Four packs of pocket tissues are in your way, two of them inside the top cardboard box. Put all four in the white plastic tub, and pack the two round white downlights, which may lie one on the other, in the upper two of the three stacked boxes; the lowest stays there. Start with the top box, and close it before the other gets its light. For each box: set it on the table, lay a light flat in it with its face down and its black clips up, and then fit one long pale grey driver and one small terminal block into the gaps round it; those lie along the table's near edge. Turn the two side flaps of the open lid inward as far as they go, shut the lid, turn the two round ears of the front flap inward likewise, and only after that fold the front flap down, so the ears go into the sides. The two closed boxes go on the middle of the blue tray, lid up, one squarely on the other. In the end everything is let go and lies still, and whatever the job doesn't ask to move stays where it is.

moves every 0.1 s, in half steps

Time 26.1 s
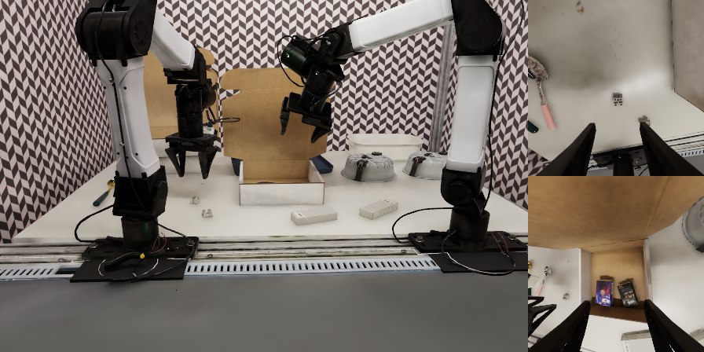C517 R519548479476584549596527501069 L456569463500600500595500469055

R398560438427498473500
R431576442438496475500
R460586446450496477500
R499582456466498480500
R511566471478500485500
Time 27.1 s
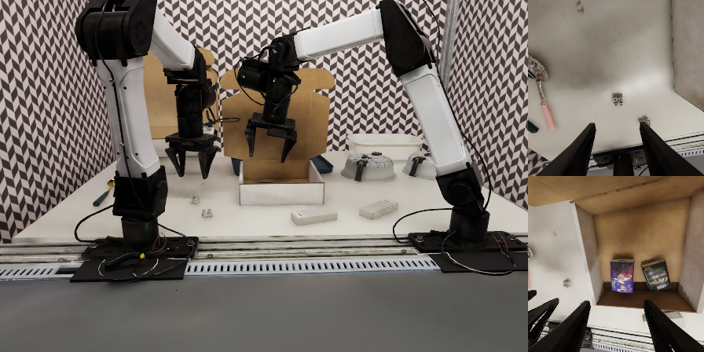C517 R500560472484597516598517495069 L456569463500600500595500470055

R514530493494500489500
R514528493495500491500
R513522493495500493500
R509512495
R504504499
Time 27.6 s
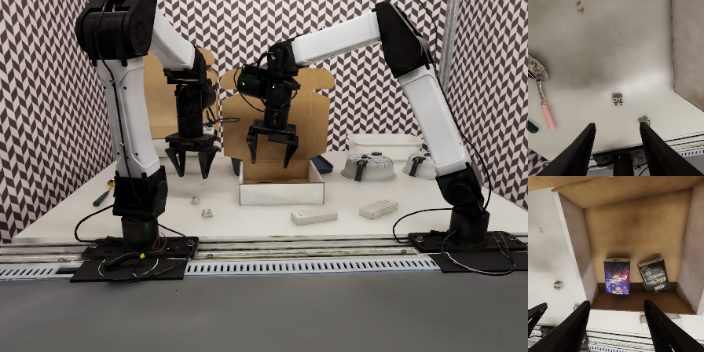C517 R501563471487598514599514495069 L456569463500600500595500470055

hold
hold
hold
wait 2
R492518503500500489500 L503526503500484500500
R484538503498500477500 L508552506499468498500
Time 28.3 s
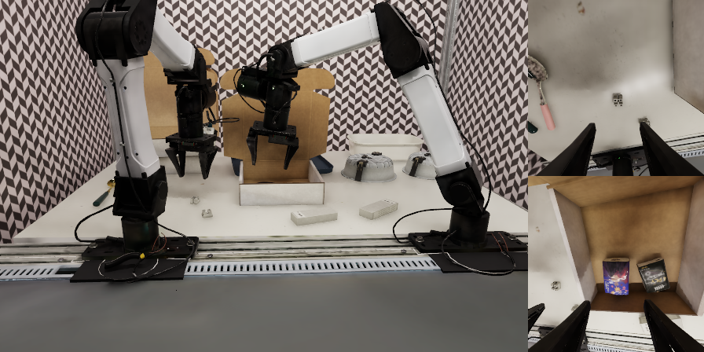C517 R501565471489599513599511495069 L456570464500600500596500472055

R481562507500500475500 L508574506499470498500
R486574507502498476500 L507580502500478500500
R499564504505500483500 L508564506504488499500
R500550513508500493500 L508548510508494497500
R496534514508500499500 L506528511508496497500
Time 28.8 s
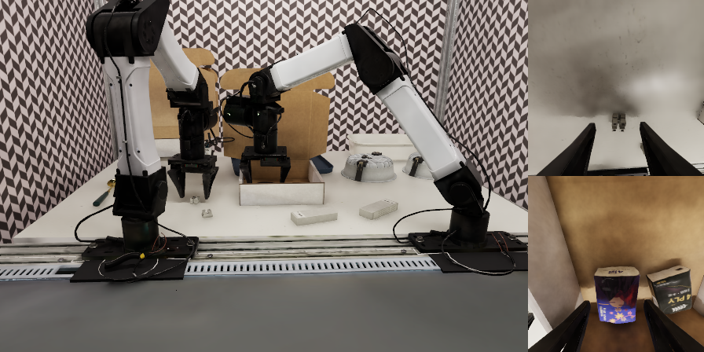C517 R500579471501600510600499496069 L456582464499600499598500483055

R494528513508500499500 L507516508506498498500
R492516513509500501500 L505508502
R494510513508500499500 L505508496
R497506510506500500500 L504508494
R497502510506500500500 L504508492
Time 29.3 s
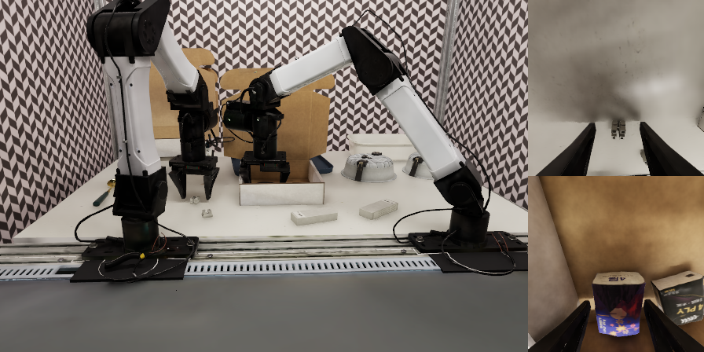C517 R499582471500599511600500496069 L456583465500600501599500483055

R499502509506500498500 L502506493
R499502509 L501504496
R500502506
R499502504
R497498503
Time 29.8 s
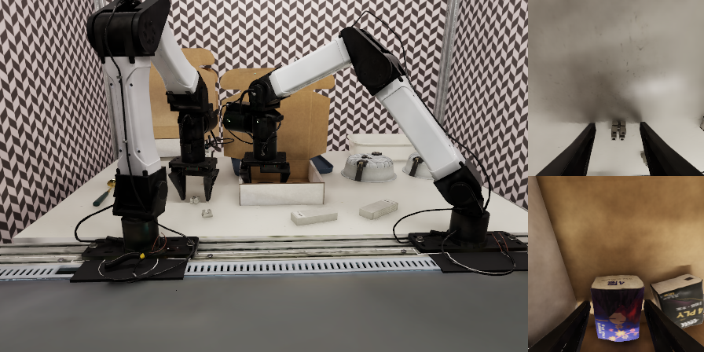C517 R499582472501599513600499496069 L456583465500600501599500484055

R496498501
R496498501
R496498499
R496498499
R496496501
R496496501
R498496501
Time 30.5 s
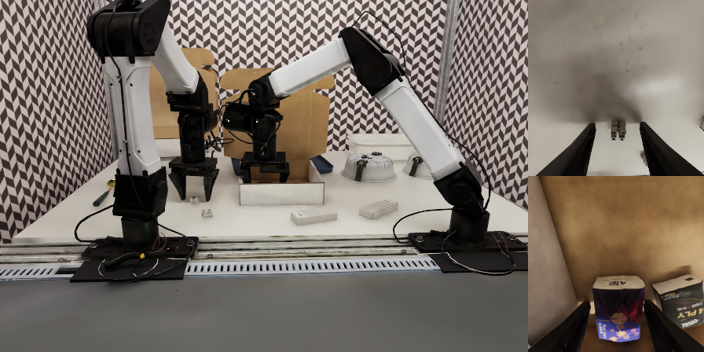C517 R499582472501599513600499496069 L456583465500600501599500484055

hold
hold
hold
R500500500500500500466 L501500497500500500460
R500500500500500500466 L501500497500500500460
R500498500500500500481 L500500500500500500462
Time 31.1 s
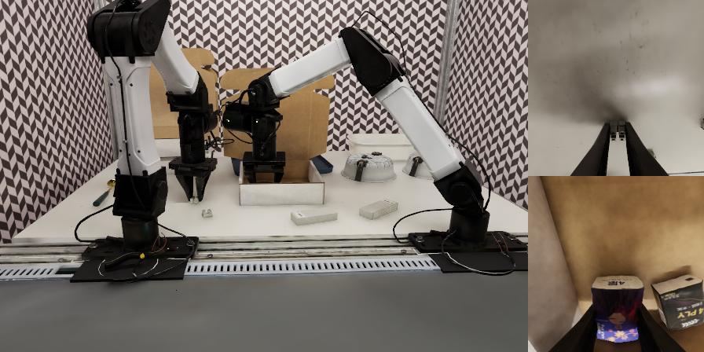C517 R499582472501599513600499496042 L456584464500600500599500484017

R500498500500500500493 L501498502500500500483
R500500500500500500493 L500498500500500500484
R500500500500500500493 L500498500500500500484
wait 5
R499472498 L500468500
R501444496 L497438499
R520402497505502502490 L478390499508500499490
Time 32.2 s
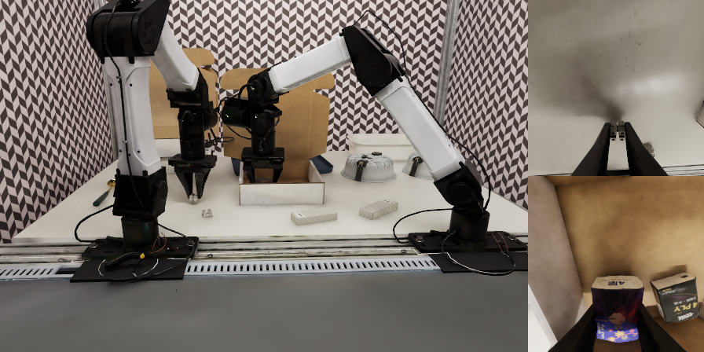C517 R498578473500599514600500496043 L456580464500600500599500484017

R543370496510502503490 L461356497516500498490
R593366506524504507490 L442362486520502497490
R628366521538504512490 L429386478516502498490
R657388532547506513490 L440430474509504501490
R656408553555506517490 L459456480504508501490
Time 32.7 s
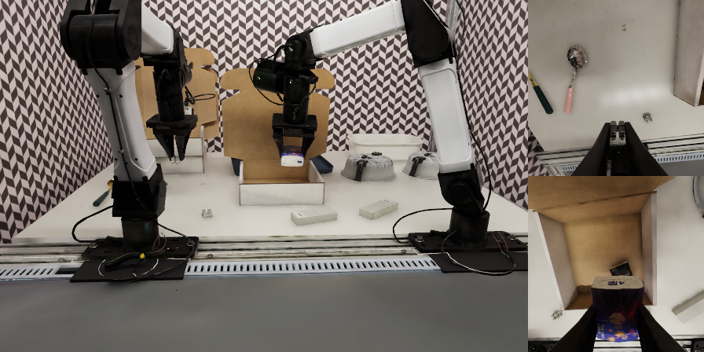C517 R515559471497597525600504495043 L447558464502599513599500487017

R645426570557504518490 L480474490503508501490
R639434576557502516490 L491482499504506499490
R632440592553500513490 L495484504506504500490
R628444599550498510490 L496484506506504500490
R620458613544496506490 L496484508506502500490
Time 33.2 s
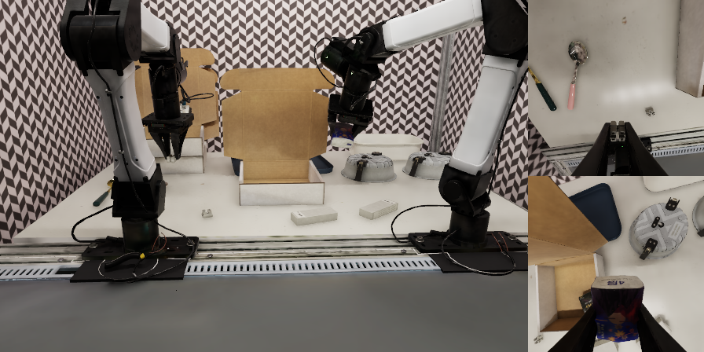C517 R550548486494584554598515489043 L445557462502599511599500484017

R612468620537494502490 L494484508508502499490
R594482628527488499490 L496486508508500499490
R581490635520486497490 L498492505
R573502642515484495490 L499496504
R567496650515484495490 L499500504
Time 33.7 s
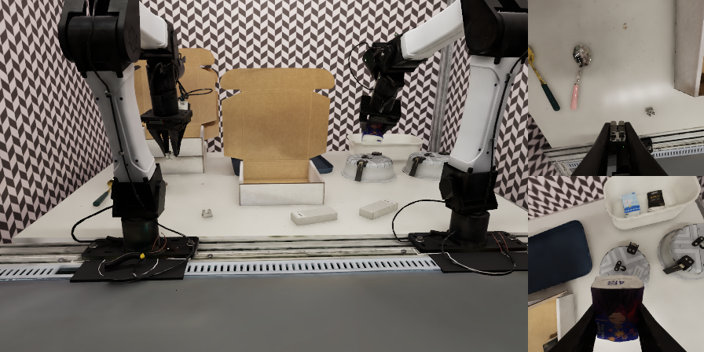C517 R573550507499581559598512485043 L444555462502599514599500484017

R569486654520484495490
R573482654520486495490
R576486651517488494490
R580490650516490492490
R581494647514490491490
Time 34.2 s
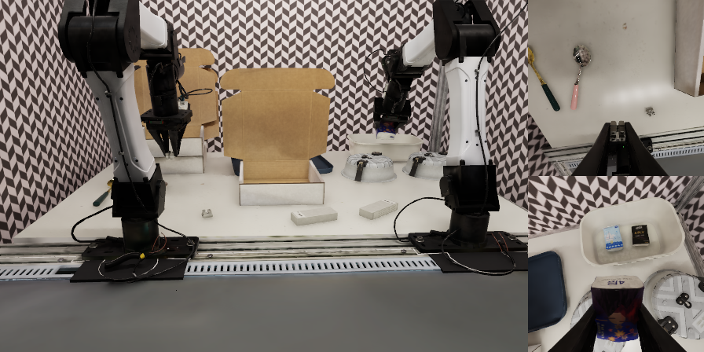C517 R591553536504579561599507485043 L444555462502599514599500484017

R584496644512492492490
R588500641509492490490
R589506632507494491490
R573526612504494492490
R558546594501494496490
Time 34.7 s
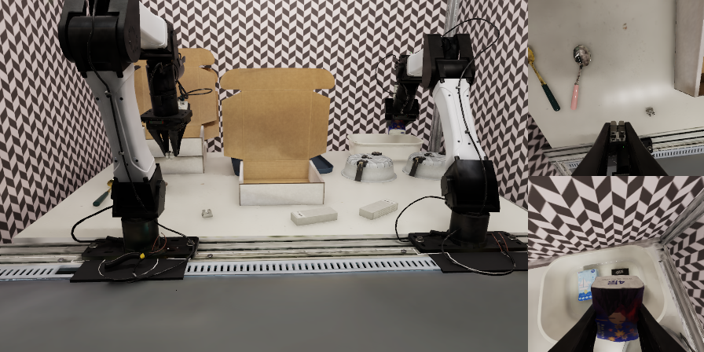C517 R609556566510575565599501484043 L444555462502599514599500484017

R534564567499492496490
R520574550497492499490
R509558531498492501490
R507536525503494501490
R504506518507494502490
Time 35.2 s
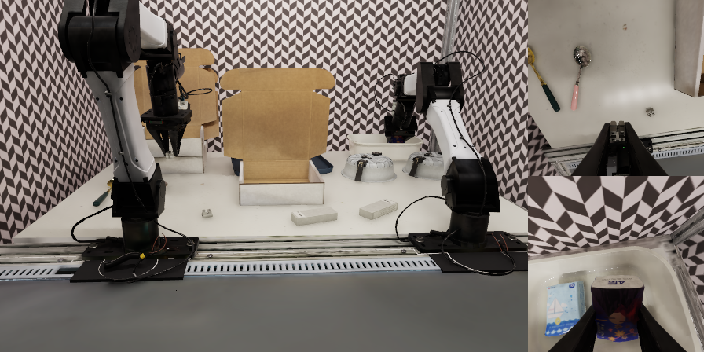C517 R613571575511578562599498486043 L444555463502599514599500484017

R505488515510496503490
R505482515510496503490
R505482515510496503490
R505482515510496503490
R505486513510496503490
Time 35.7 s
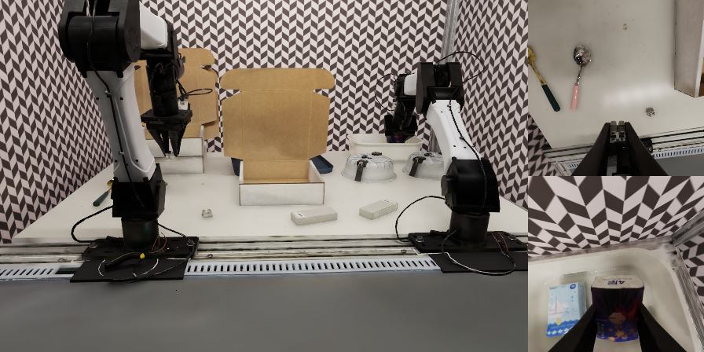C517 R613571576510578562599499486043 L444555463502599514599500484017

R506490511507496502490
R503492509506498500490
R500496506
R498498505
hold
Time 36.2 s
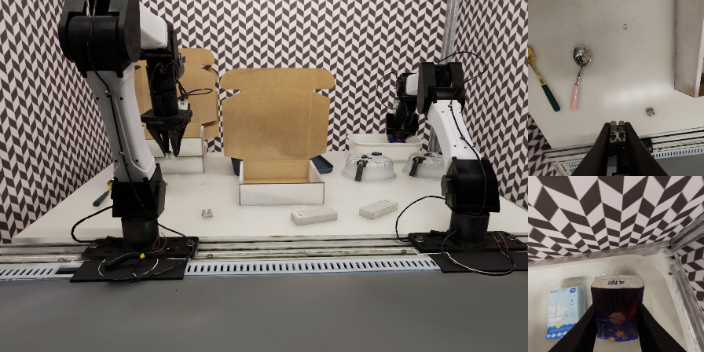C517 R615569577509575565599499487043 L444555463502599514599500484017

hold
R497504499
R497504499
R497504499
R499504498
hold
R499504498
R499504498
hold
R501504497
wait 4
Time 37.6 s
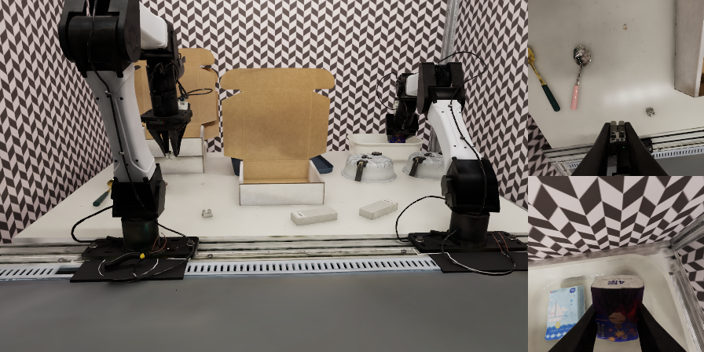C517 R614570577509576565599499487043 L444555463502599514599500484017

hold
hold
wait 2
R500498500500500500527
R500498500500500500527
R500498500500500500519
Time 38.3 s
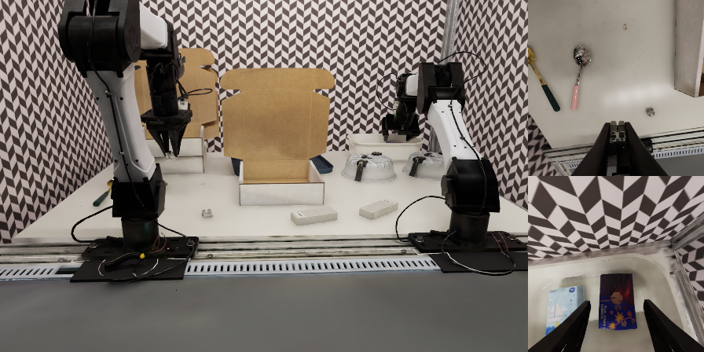C517 R614570577509576565599499487068 L444555463502599514599500484017

hold
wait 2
R498474488
R496450476
R477422440501498502500
R460384410504496501500
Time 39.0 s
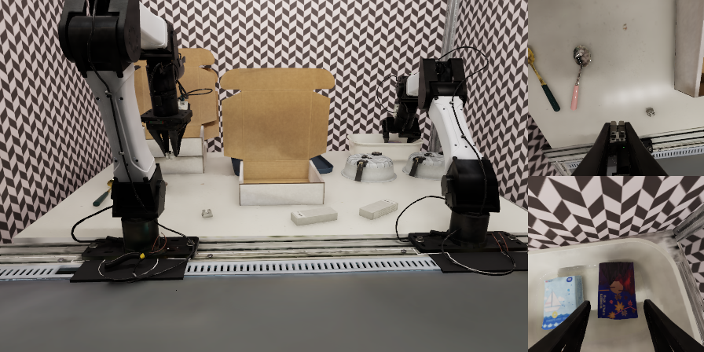C517 R613572570508580559599499487069 L444555463502599514599500484017

R435372387513492502500
R415374390523490500500
R403408388522490503500
R403440388518490502500
R409458386516492503500
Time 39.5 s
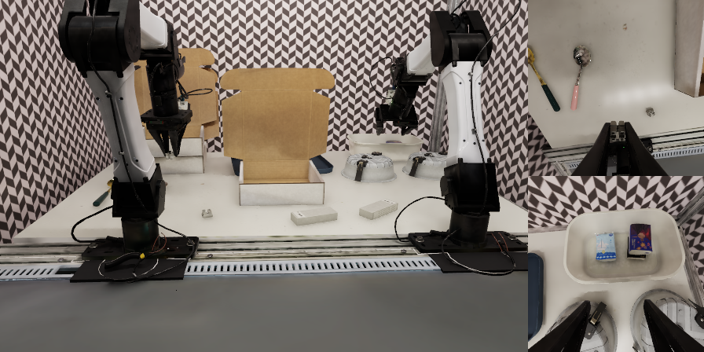C517 R596559543502579561600501496069 L444555463502599514599500484017

R412458382516494503500
R415452384516496503500
R417448385518496504500
R418454380517498505500
R420462375512498504500
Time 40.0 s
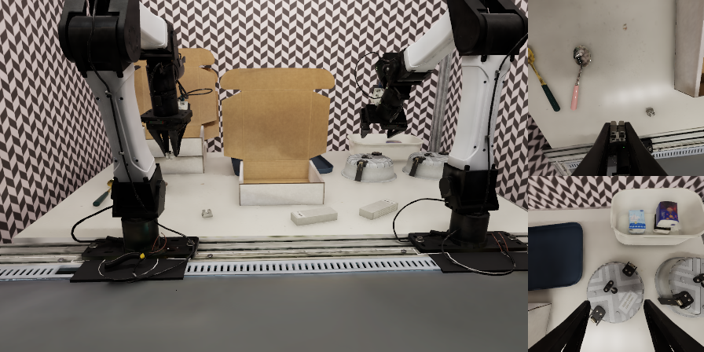C517 R576555515494576565600503505069 L444555463502599514599500484017

R422468373510500503500
R425474371508502504500
R424486368500502500500
R425494370492502496500
R414504386479502488500
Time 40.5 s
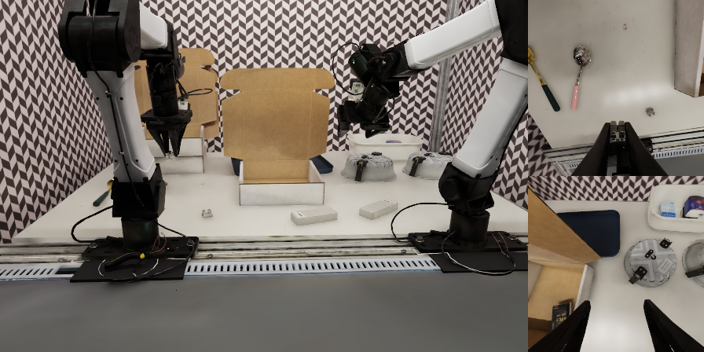C517 R554550490485574565598505517069 L444555463502599514599500484017

R407514397467502480500
R395518424453500470500
R387520444444498462500
R394528457439496458500
R401534454435492453500
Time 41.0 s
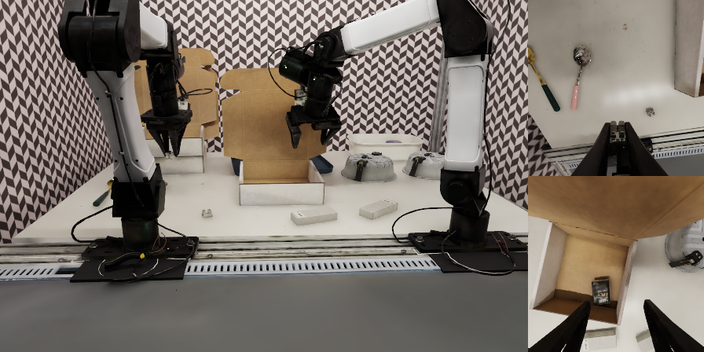C517 R523554480494591540596494526069 L444555463502599514599500484017

R437548452442492461500
R468558452452494466500
R510552456465498474500
R522536467479500482500
R519514476488500489500
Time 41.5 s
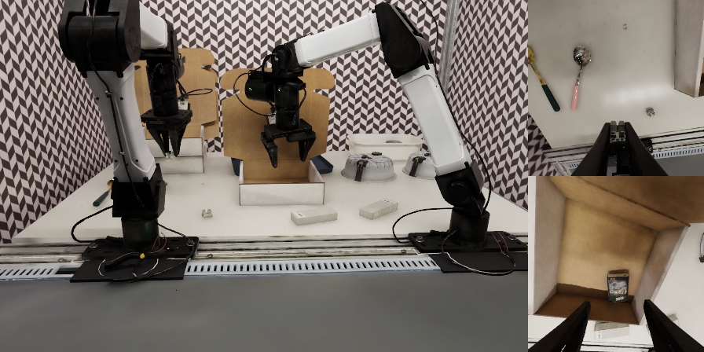C517 R514564477506598520594488532069 L444555463502599514599500484017

R517504483494500494500
R517502483493502492500
R518502485495502491500
R516500486495502493500
R517500488495500493500
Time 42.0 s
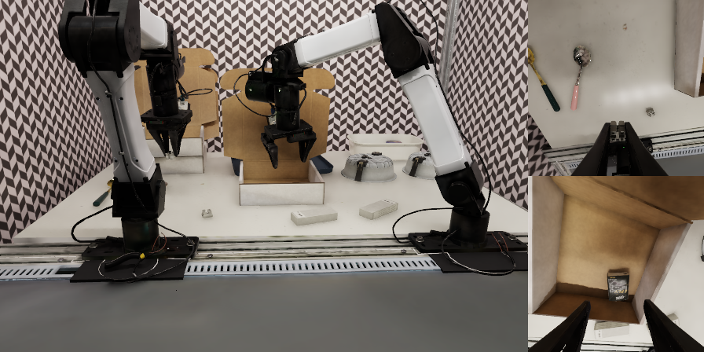C517 R514564476506598519594488532069 L444555463502599514599500484017

R515500488495500493500
R513500489496500495500
R508500493
R505500496
hold
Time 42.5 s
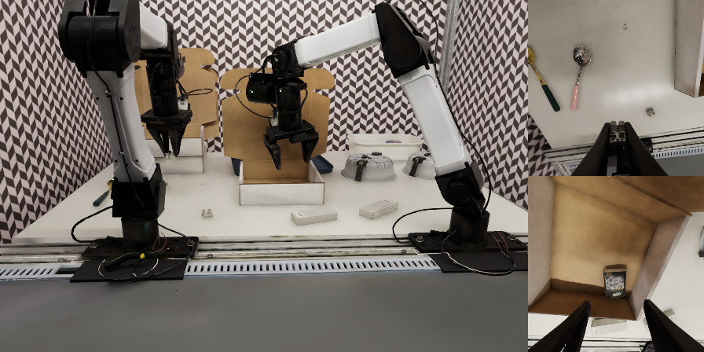C517 R516564475509598517594486532069 L444555463502599514599500484017

hold
hold
R498496501
R498496501
R498496501
R498496501
R498496501
R498496501
R498496501
R498496501
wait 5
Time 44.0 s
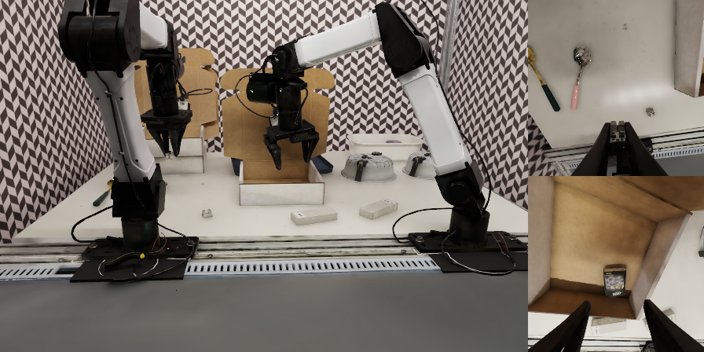C517 R516564474509598517594486532069 L444555463502599514599500484017

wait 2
R501522502
R503544503
R506570504
R503582509
R497576516
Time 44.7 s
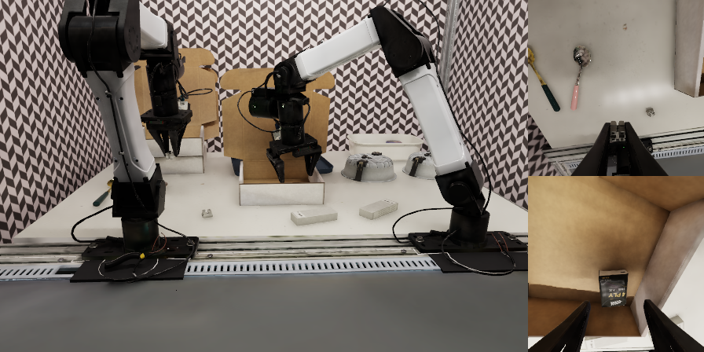C517 R518573473511598516593485532069 L444555463502599514599500484017

R492568520
R490556519
R495554517
R500546513
R503540509
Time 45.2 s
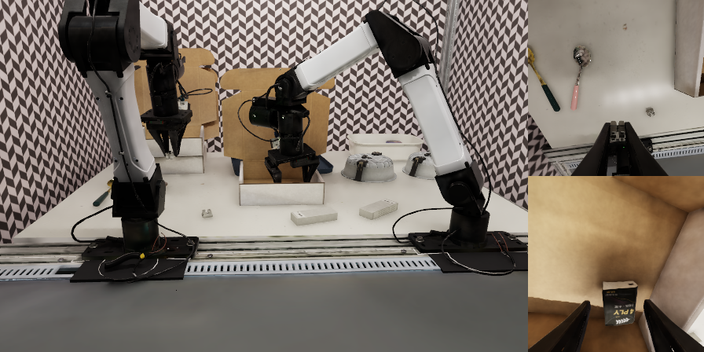C517 R516579474506598518594488532069 L444555463502599514599500484017

R507532508498500494500
R508532506495500493500
R510532505495500493500
R510530505495500493500
R510526505495500493500
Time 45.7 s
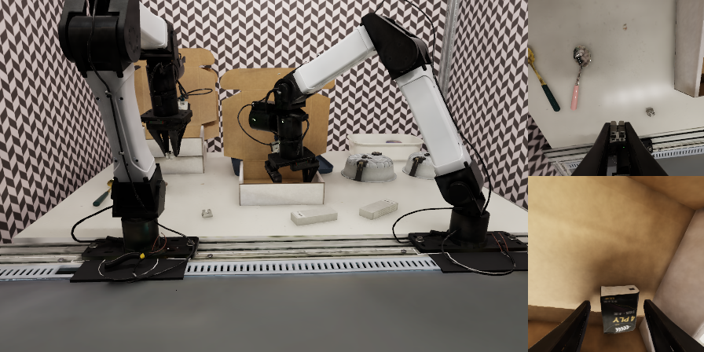C517 R517581475508598518594487532069 L444555463502599514599500484017

R507516502
R503506501
hold
hold
R500502500499500498462
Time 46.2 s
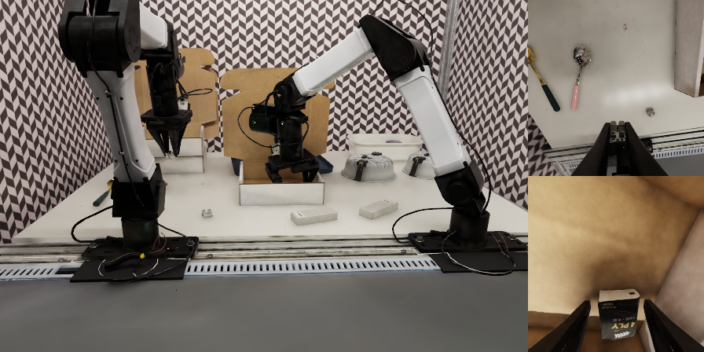C517 R517583475508598517594487532061 L444555463502599514599500484017

R500502500499500498462
R503500501501500497479
R503498501502500499494
R503498501502500499494
R503498501502500499494
R501472497502500499504
R501444496
